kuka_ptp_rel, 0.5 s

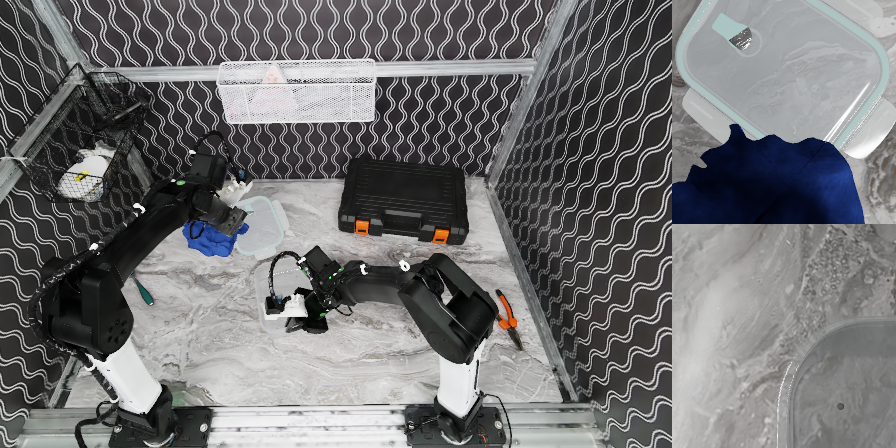R joints 47 104 59 -19 -35 -49, 200 47 57, -17 65 -74, 97 25 -1, 6. L joints -17 100 88 -48 -5 18, 429 197 183, 50 -5 -86, -48 -85 -23, 52. Camera -156 -72 869, 64 1 -77, -1 -100 -2

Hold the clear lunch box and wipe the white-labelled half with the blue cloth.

R: GRIP(0.0)
L: PTP_REL {A1 -11.22, A2 14.86, A3 24.04, A4 -24.99, A5 3.56, A6 11.74}
L: GRIP(12.0)
